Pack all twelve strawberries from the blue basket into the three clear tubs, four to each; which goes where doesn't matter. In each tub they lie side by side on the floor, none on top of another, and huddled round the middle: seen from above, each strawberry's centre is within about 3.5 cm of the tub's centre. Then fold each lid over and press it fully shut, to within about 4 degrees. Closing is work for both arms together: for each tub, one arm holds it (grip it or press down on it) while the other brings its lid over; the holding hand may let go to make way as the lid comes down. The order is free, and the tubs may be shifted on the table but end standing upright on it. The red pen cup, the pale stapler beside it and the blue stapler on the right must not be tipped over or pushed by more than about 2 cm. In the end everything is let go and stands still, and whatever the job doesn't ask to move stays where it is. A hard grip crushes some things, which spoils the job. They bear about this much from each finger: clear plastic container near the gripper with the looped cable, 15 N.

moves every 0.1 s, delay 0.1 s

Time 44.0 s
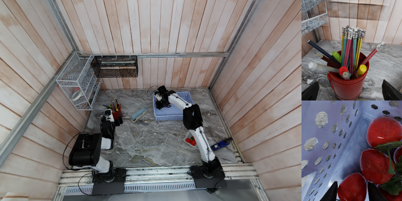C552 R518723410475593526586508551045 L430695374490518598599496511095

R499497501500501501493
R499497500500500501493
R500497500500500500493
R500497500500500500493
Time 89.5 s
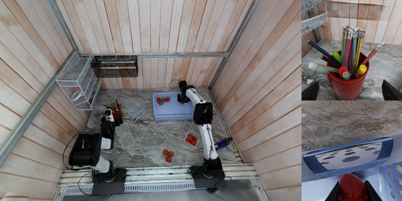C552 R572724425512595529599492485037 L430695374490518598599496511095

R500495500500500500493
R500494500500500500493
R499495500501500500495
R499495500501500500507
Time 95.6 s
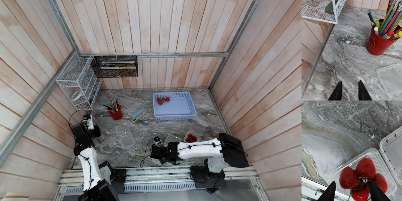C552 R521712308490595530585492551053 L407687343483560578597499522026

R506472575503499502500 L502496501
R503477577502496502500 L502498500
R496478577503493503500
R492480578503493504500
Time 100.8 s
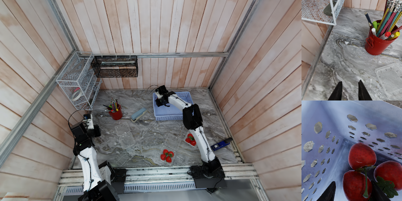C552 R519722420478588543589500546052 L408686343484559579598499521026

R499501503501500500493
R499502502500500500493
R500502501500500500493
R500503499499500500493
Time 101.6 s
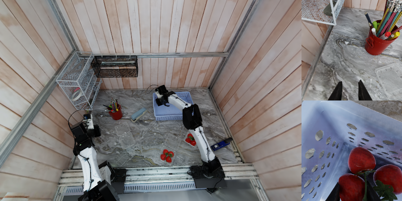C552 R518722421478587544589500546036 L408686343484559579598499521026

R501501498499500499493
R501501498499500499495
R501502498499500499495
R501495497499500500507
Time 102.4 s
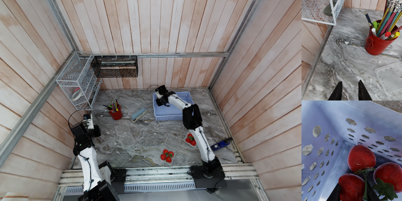C552 R519722420479588542589500546035 L408686343484559579598499521026

R502395482503498501500
R485386473505492502500
R470393460504486502500
R455424439500479500500
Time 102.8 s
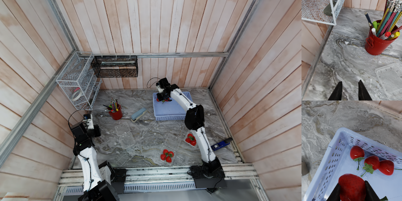C552 R519698417477587544588499547035 L408686343484559579598499521026

R443452424497474498500
R443486414495472497500
R446500417497473498500
R450506422500475501500
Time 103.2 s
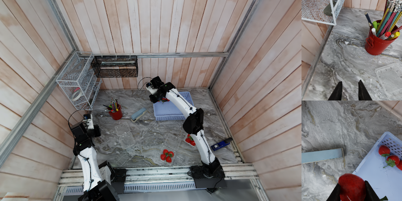C552 R502688395470589534574499567035 L408686343484559579598499521026

R445500433505476505500
R442498436507476508500
R440498437507476509500
R440499435506476509500
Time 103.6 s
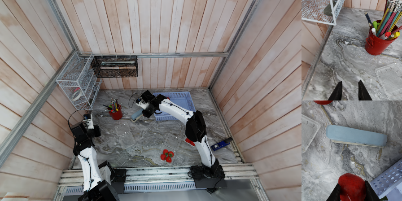C552 R488698370466591522554501584035 L408686343484559579598499521026

R440499435506476508500
R442499435505476508500
R444501436504477508500
R451506442503479506500
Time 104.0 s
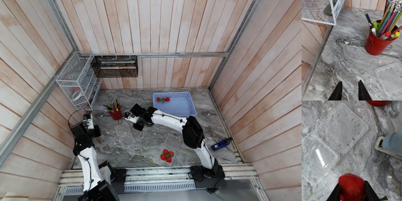C552 R473703351459590515534500594035 L408686343484559579598499521026

R457512447502481504500
R466516458501485502500
R472513466500488501500
R476503476500491503500
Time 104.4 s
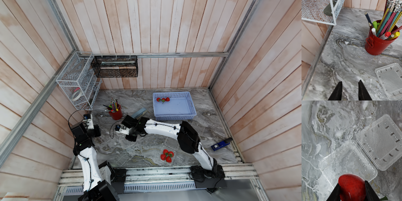C552 R461708333454589507515499599035 L408686343484559579598499521026

R479495482501493504500
R484492487501495504500
R488493491501496503500
R491494493500497503500
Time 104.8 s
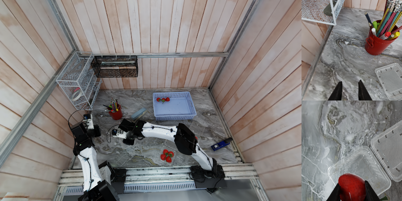C552 R457710328454589504508499600035 L408686343484559579598499521026

R492495495500497502500
R493495494500498502500
R493495495500498502500
R495496495
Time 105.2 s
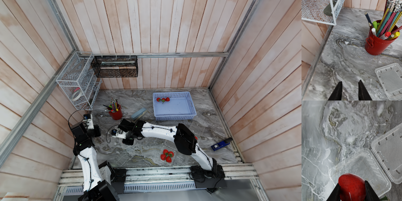C552 R455710327453588504507499600035 L408686343484559579598499521026

R495496495
R497498497
hold
hold
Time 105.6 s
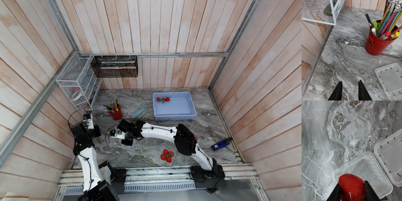C552 R454708326451587503505499600035 L408686343484559579598499521026

hold
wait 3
R501506501
R501512500
R502522499
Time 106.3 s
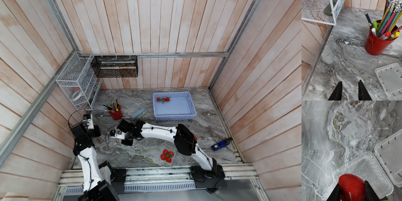C552 R454709326451587503505499600035 L408686343484559579598499521026

R503533497
R503531498
R501524498
R499512499
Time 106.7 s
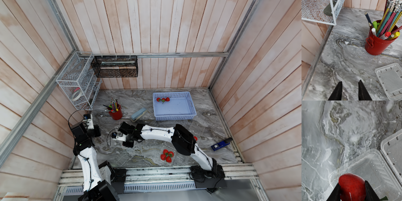C552 R455717325453588503505500600035 L408686343484559579598499521026

R499505499
R500503499
R502504498
R503505498
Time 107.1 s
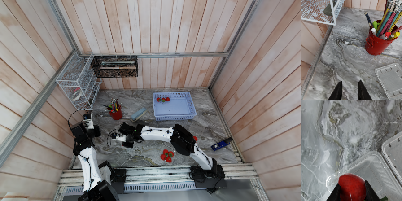C552 R454717326451587503505499600035 L408686343484559579598499521026

R504505498
R503504498
R502501499
R500498500500500500514
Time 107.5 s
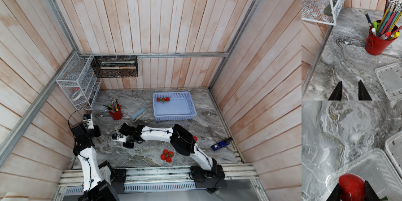C552 R455719325452588503505499600035 L408686343484559579598499521026

R500498501500500500509
R500498501
R500498501
R500498501
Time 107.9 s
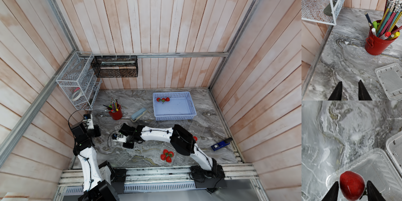C552 R455719325452588503505499600044 L408686343484559579598499521026

R500498501
R500498501
R500491501
R500485501
R503468506500502500510
R507453511501504501510
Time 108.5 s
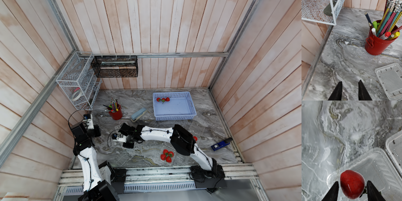C552 R455718325453588503505500600046 L408686343484559579598499521026

R526453532501513501506
R544455550502521502500
R558463569502528502500
R564472577502531502500
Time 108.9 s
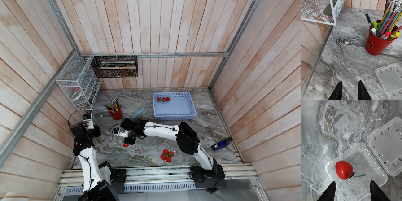C552 R461708332453588507515500599053 L408686343484559579598499521026

R562478574502531501500
R559481569502530502500
R557478568503530502500
R559476568503530503500
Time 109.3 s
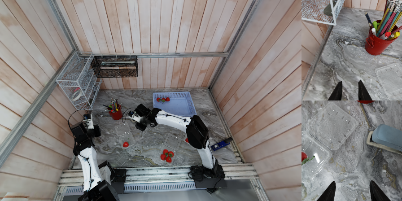C552 R480703356458588521544499590053 L408686343484559579598499521026

R560476569503531503500
R562477569503531502500
R561483569503531502500
R559487570504531502500
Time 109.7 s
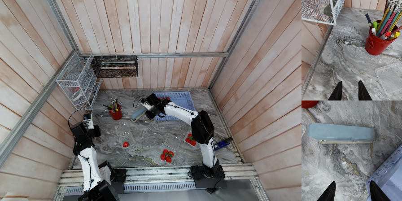C552 R499700379466587534570499572053 L408686343484559579598499521026

R559504568503531501500
R559521567501531500500
R558532565500530499500
R556532565501530500500
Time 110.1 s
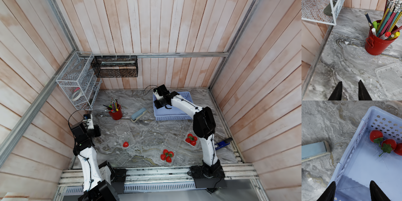C552 R517700400477586545588499547053 L408686343484559579598499521026

R549524560502527501500
R544517555503525501500
R535512544504521501500
R531512534502518500500
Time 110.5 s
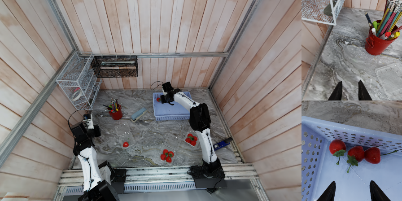C552 R531709419488586550597500523053 L408686343484559579598499521026

R524512522501513499500
R519509517500510499500
R515507509500507499500
R511504506500506499500
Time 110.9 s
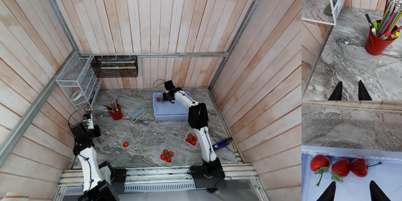C552 R536711426493585552599500513053 L408686343484559579598499521026

R510504504500505499500
R509504504500504499500
R509504504500504498500
R509504504500504498500
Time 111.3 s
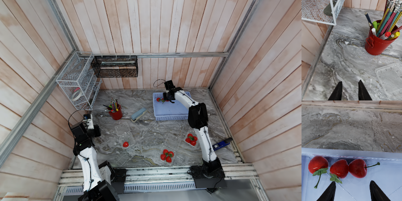C552 R537711426493585552599501512053 L408686343484559579598499521026

R508504503500503499500
R506503502
R503501501
hold
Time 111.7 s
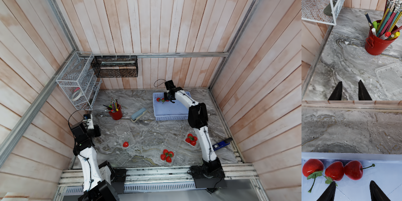C552 R539712427496585552600500508053 L408686343484559579598499521026

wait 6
R500507503
R501513506
R502523510
R503528515501500500500
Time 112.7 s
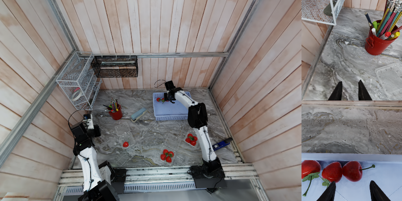C552 R539714427496586552600499508053 L408686343484559579598499521026

R503522515
R503514514
R501502510
R500494509503500501500
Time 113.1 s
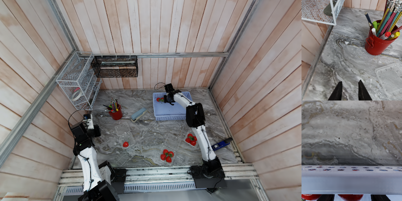C552 R540725430498587549600498507053 L408686343484559579598499521026

R499491508503500501500
R500494506
R501498502501499500495
R501501501500499500495
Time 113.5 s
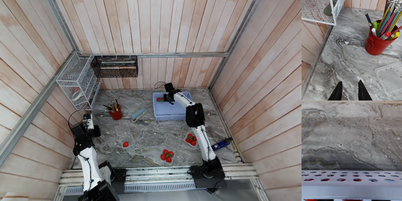C552 R540723432497585552600499507053 L408686343484559579598499521026

R502501501500499500493
R502501501500499500493
R501501501500499500493
R500500500500499500493
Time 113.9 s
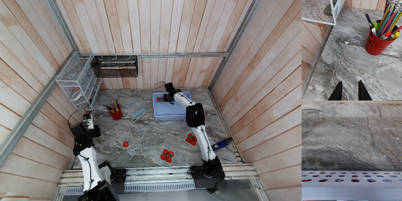C552 R540723432497585552600499507043 L408686343484559579598499521026

R498500500500499500493
R498501500500499501493
R498501500500500501493
R498501500500500500493
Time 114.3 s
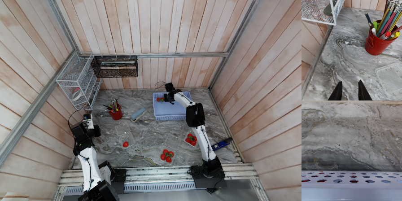C552 R540723432497585552600499507036 L408686343484559579598499521026

R499501499500500500493
R499501499500500500495
R500500499500500500507
R500494497
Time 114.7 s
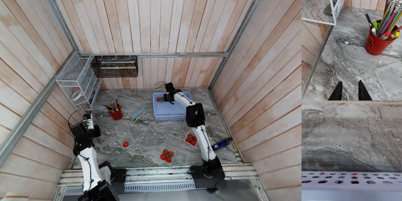C552 R540723432497585552600499507035 L408686343484559579598499521026

R500487496
R500467491
R500447487
R486430471500490499500
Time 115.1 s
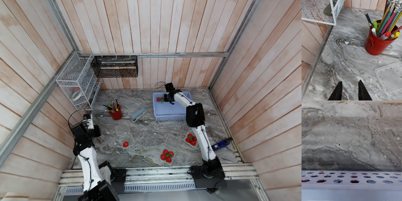C552 R540723431497586551600499507035 L408686343484559579598499521026

R473415458501481499500
R454418444502468499500
R439432435502460499500
R435452430500455498500
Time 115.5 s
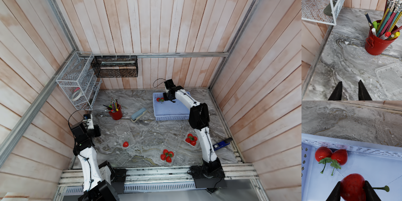C552 R533705420490587549597497525035 L408686343484559579598499521026

R437465429498454496500
R441472429498454496500
R443473428499453496500
R445479424499453497500
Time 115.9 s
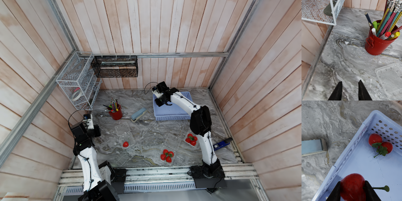C552 R513698399474589538576495565035 L408686343484559579598499521026

R445484423499453498500
R447494422499453498500
R447501422499453498500
R449504422498453498500
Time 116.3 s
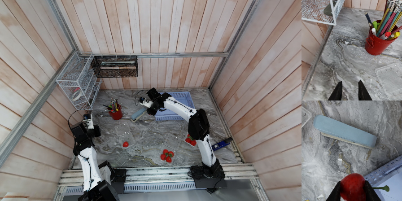C552 R495699377464591521538494592035 L408686343484559579598499521026

R449507422498453498500
R450513424497454497500
R451518426497455497500
R457517433496459496500
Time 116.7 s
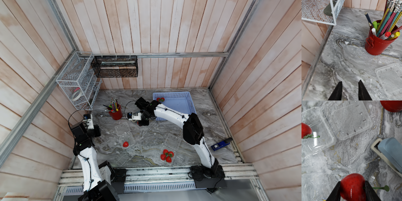C552 R478703354461592502492494600035 L408686343484559579598499521026

R464513438496463496500
R474507450496470497500
R483505457496475497500
R493503466496482496500
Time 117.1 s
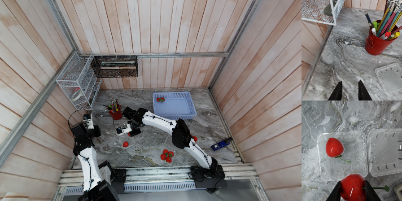C552 R464708338464593490460494592035 L408686343484559579598499521026

R497501473496486497500
R502499480496491497500
R504497485496494497500
R504496488496497498500
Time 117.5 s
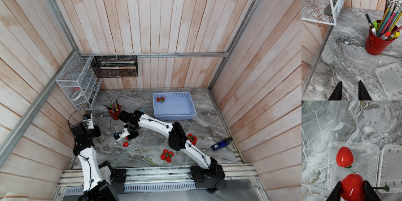C552 R461710332467593484447496584035 L408686343484559579598499521026

R504496489496498498500
R504497489496498498500
R504497489496498498500
R503497491497498499500
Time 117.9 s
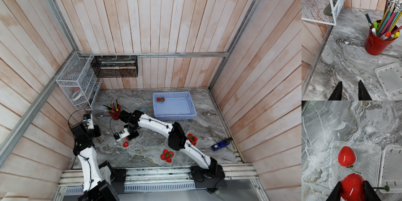C552 R461710331469593483446497584035 L408686343484559579598499521026

R502498493
R501499496
hold
hold
